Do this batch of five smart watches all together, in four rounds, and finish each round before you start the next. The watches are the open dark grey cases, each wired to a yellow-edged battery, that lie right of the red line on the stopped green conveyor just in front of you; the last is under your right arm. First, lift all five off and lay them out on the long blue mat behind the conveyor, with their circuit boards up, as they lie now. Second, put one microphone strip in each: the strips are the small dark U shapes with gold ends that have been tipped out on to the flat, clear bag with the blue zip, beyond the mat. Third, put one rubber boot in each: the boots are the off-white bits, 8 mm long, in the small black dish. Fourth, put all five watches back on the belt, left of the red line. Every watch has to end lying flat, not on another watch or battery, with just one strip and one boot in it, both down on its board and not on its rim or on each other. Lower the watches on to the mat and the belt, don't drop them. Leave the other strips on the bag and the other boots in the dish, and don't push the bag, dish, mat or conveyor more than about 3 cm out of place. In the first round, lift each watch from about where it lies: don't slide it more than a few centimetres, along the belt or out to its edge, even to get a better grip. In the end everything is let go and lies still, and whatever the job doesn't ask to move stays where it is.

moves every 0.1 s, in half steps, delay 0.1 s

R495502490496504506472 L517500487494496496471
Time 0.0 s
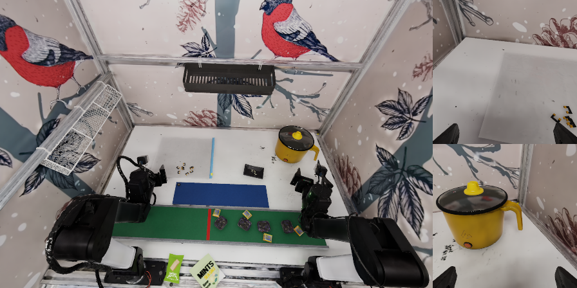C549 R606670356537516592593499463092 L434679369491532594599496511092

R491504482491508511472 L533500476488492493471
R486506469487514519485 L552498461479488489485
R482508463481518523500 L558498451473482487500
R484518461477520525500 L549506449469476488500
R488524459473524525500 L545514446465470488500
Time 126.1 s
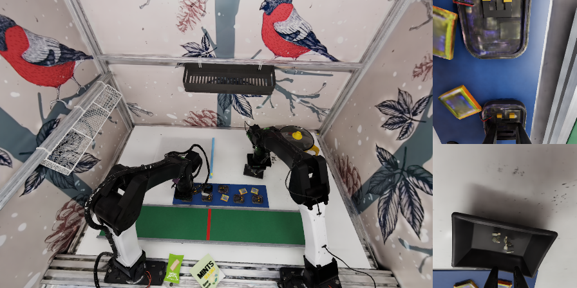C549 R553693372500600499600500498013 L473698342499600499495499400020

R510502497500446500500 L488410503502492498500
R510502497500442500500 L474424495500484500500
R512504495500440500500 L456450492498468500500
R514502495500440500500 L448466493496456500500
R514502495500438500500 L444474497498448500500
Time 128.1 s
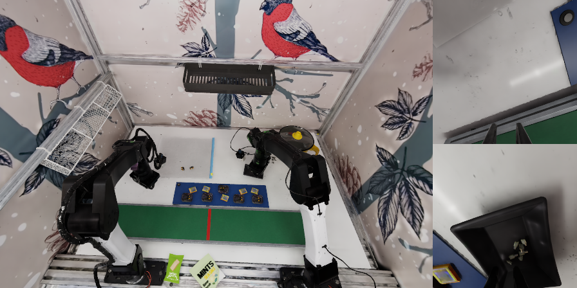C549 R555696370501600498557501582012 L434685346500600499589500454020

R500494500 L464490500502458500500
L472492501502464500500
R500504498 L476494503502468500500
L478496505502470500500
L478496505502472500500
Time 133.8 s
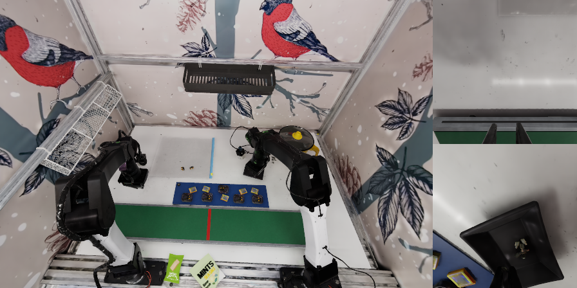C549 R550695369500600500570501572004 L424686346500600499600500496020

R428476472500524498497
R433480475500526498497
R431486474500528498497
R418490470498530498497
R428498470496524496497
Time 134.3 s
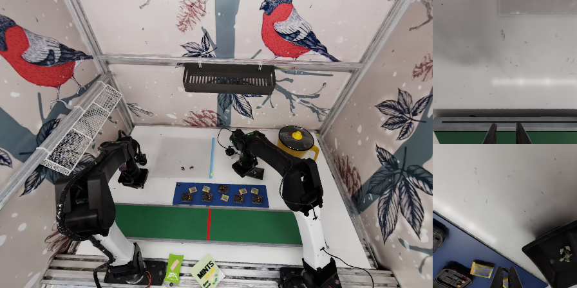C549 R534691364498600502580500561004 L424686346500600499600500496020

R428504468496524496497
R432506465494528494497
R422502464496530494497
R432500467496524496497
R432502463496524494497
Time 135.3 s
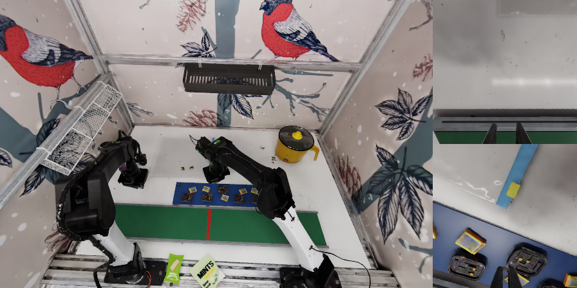C549 R504691356497600503594502535004 L424686346500600499600500496020

R424502462500530500497
R442504463498522500497
R442508457500522502497
R440506457502526506497
R424506462507528512497
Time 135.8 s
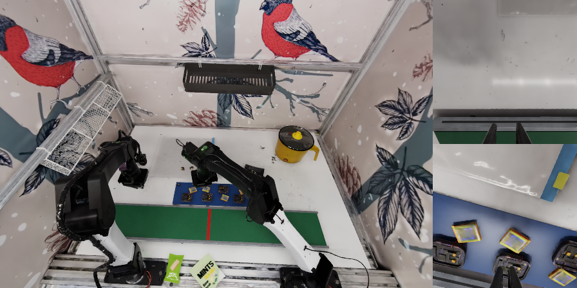C549 R491691350494600504598505521004 L424686346500600499600500496020

R438506471507520510497
R437510475505518512497
R443512481505520512497
R445514483505520512497
R445514479505516512497
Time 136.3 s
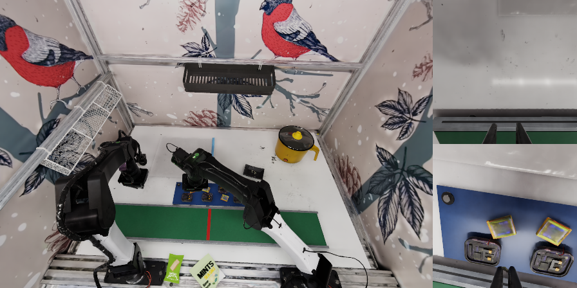C549 R480691346487599509599513507004 L424686346500600499600500496020

R451516479505512510497
R463516482502510506497
R469512488502508506497
R476510491502508504497
R477516489502506504497
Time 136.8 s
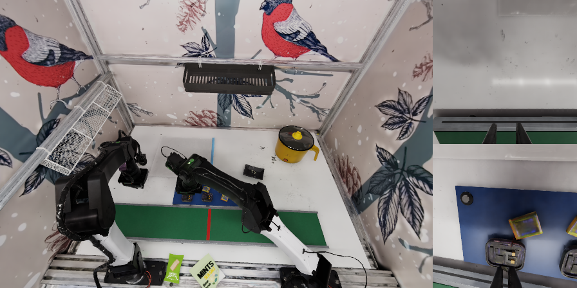C549 R474692344482598511598519499004 L424686346500600499600500496020

R477522485500506502497
R477524483500506502497
R475512485
R481512487
R487508487
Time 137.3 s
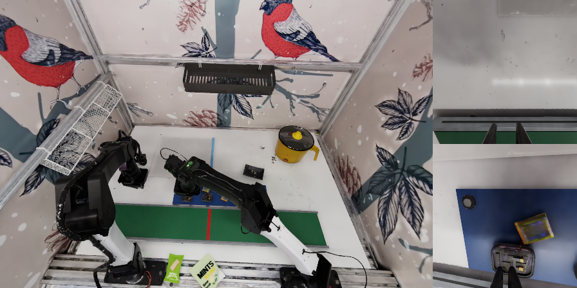C549 R472695344480597512598521494004 L424686346500600499600500496020

R489506489
R491506488
R491506486
R491506488
R496506492
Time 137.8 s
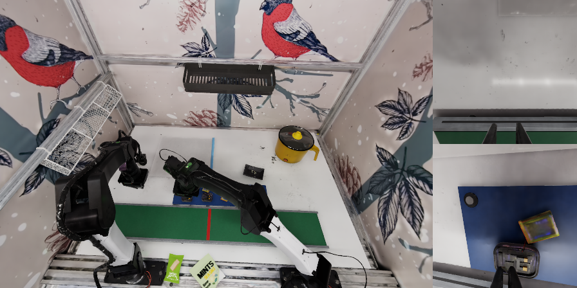C549 R471695343479597512597522494004 L424686346500600499600500496020

R500506498
R502506504
R504506506
R504504506
R502498506
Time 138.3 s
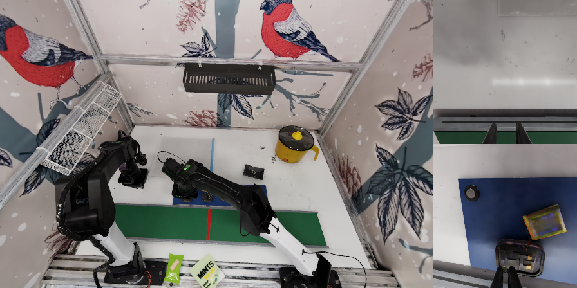C549 R470696341480597512598521495004 L424686346500600499600500496020

R502494504
R500494504
R500494504
R500494504
hold
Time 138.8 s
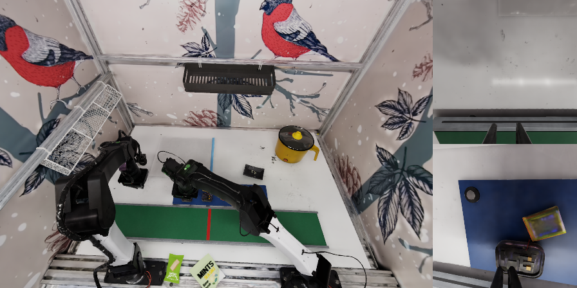C549 R470696342480597513598521495004 L424686346500600499600500496020

hold
hold
hold
hold
hold
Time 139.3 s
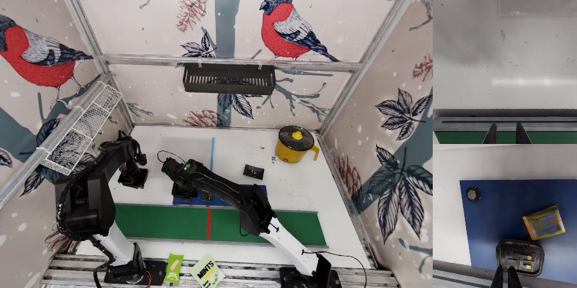C549 R470696342480597513598521495004 L424686346500600499600500496020

R500508498500498500497
R500512498500496498497
R500514498
R500518498
R500518498
R500514500
R500514500
R500510500
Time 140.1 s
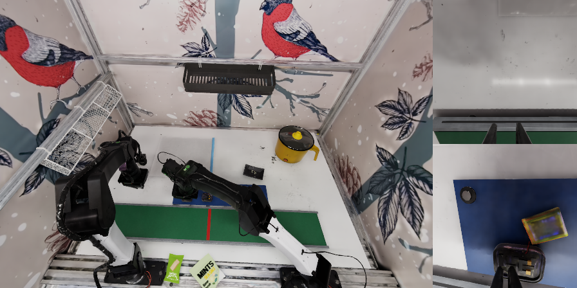C549 R470698342481597512598520495003 L424686346500600499600500496020

R500510500
R502510500
R502510498
R502506498
hold
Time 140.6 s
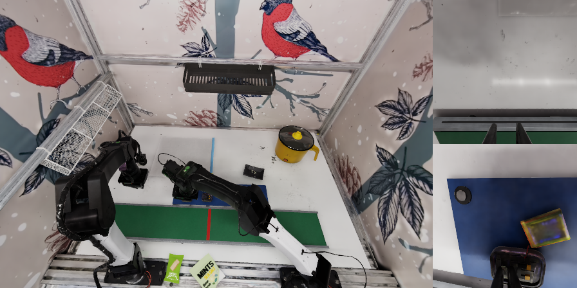C549 R470700341482598512598519496003 L424686346500600499600500496020

R498494502
R500494502
R500494500
R500494500
R500494500
R500496500
R500496500
R500496500
R500496500
R500496500
R500496500
R500496500
R500496500
R500496500
R500496500
R500496500
R500496500
hold
R500496500
R500496500500500500514
R500496500500500500507
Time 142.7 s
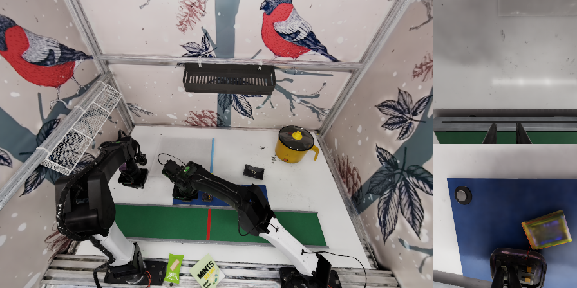C549 R470700342481597512598519497004 L424686346500600499600500496020

hold
hold
hold
R498496502
R496496502
R496478502
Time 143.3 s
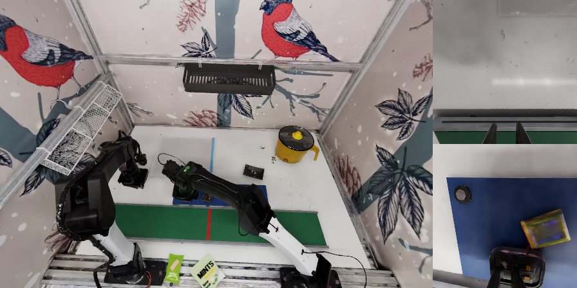C549 R470699341482598512598519497009 L424686346500600499600500496020

R496462502502500502500
R500450500502500502500
R508456496
R536470500493500490500
R561484509491502484500
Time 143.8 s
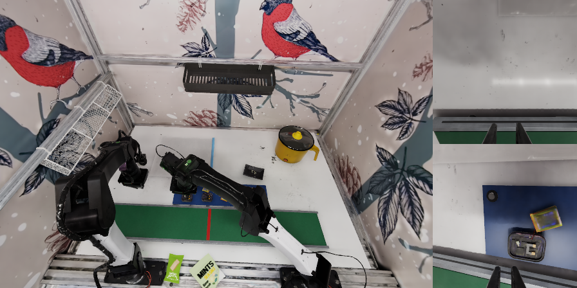C549 R468683344474595517596527498009 L424686346500600499600500496020

R591522509482502471500
R605526519480504469500
R604514527483504473500
R575518516487500479500
R573522510485498481508
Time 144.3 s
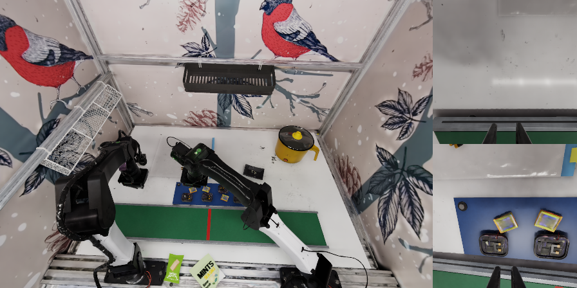C549 R482683348486598511599515492009 L424686346500600499600500496020

R577526512483498479508
R587522513483498479505
R567508511487498485500
R575508516487500489500
R577500516491500490500
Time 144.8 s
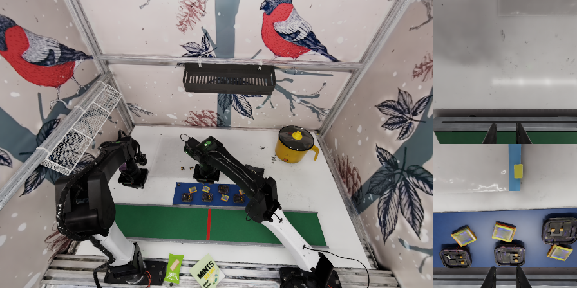C549 R496686353496600504599504490016 L424686346500600499600500496020

R585498520492500492500
R557488523
R556490529
R561496527502498502500
R576500528500500502500
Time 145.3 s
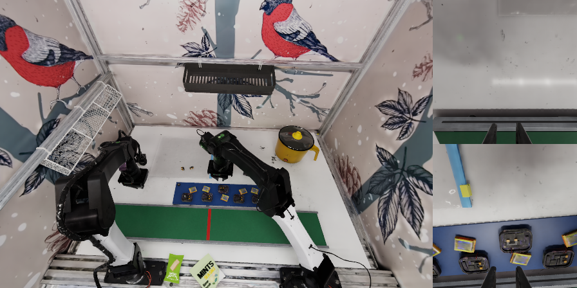C549 R511686356501600499599499487016 L424686346500600499600500496020

R553498523
R560496529
R561498527502498504500
R575500526500500502500
R555500519
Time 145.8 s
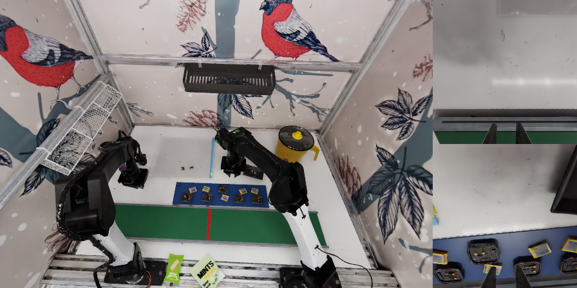C549 R527686362501600499599499485017 L424686346500600499600500496020

R559498523
R563500523502498502500
R575500524
R559498515
R559508519500500502500
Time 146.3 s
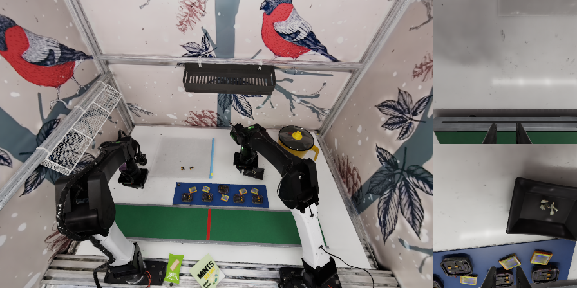C549 R539686367500600499598499483017 L424686346500600499600500496020

R551518515
R549524513
R541524510500498502500
R535520510
R522520505
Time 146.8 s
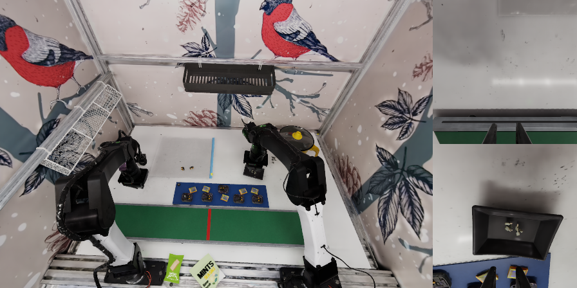C549 R550689371501600499598499481017 L424686346500600499600500496020

R510518503
R504520498
R502518498500500502500
R502518498
R504518500
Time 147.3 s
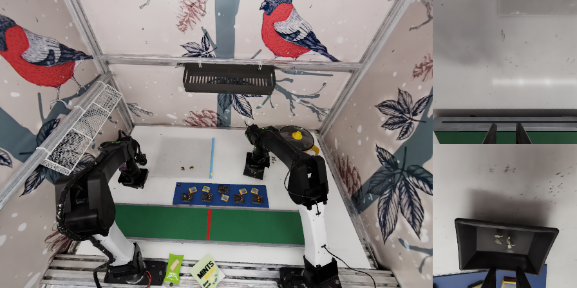C549 R552692372500600500598500481017 L424686346500600499600500496020

R506522496
R506518496
R504512496
R502508496
R502508494
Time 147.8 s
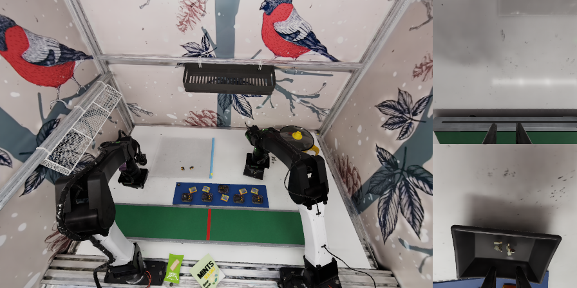C549 R552694372500600500598500481017 L424686346500600499600500496020

R502506494
R502506492
R502502496
hold
hold
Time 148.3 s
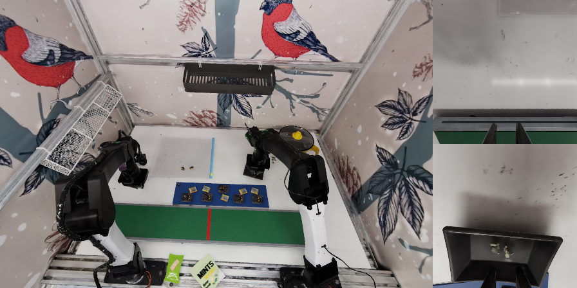C549 R553696372500600499598499481017 L424686346500600499600500496020

R498496500
R498496500
R498496500
R498496500
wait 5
R502508500500488500500
R504514500500476500500
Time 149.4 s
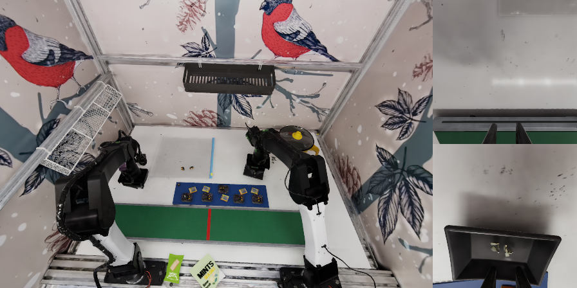C549 R553695372500600500598500481017 L424686346500600499600500496020

R504514500500478500500
R506516502500472500500
R508516504502468500500
R508516502500474500500
R506516502500482500500
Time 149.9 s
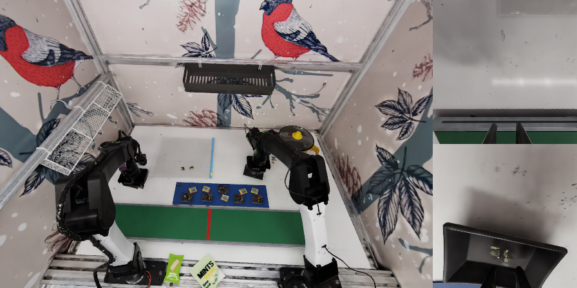C549 R553698371500600499600500498017 L424686346500600499600500496020

R502514504502490500500
R500514502
R502514502
R500510502
R500508502
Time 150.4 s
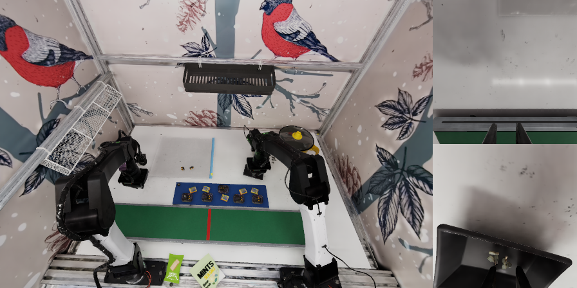C549 R554699371500600500600500502017 L424686346500600499600500496020

R502508500
R502506500
R502506500
R502506500
R502506500
R502506498
R502504500
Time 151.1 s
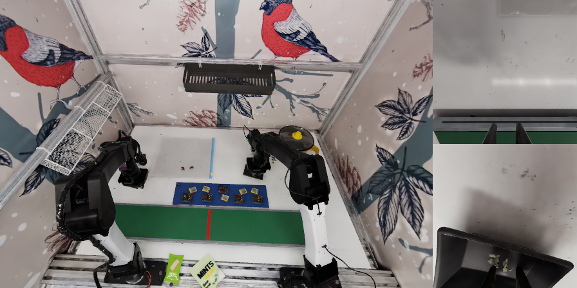C549 R553699372500600500600500503017 L424686346500600499600500496020

R502504498
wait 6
R500502498
R500500496
R500500496498500500483
R502502498498500500483
R502502498
hold
R502492498
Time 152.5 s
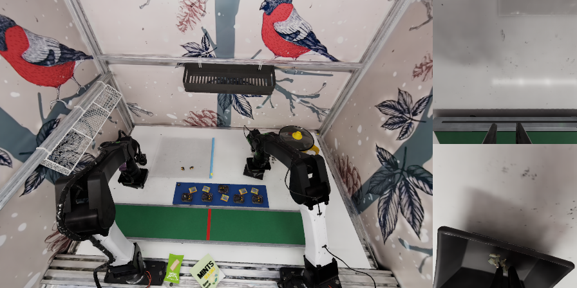C549 R553699371499600500600501503004 L424686346500600499600500496020

R500480498
R502468500
R500458502
R498450506
R498450506
R498462502
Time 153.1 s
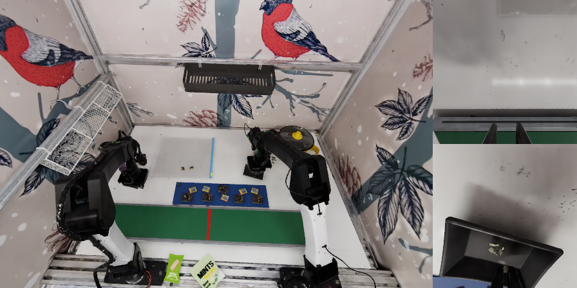C549 R554696371500600499600500503003 L424686346500600499600500496020

R498470502
R498478502
R498480504
R496480506
R496480506
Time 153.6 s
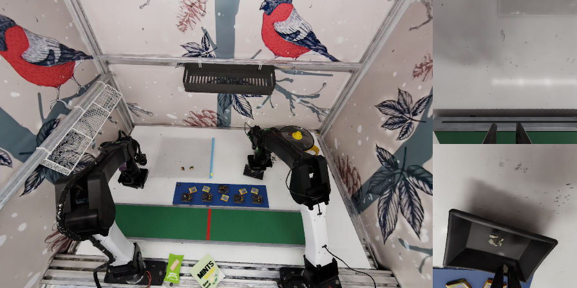C549 R554694371500600498600500503003 L424686346500600499600500496020

R496482506
R496488504
R498490502
R498494500
R498496500
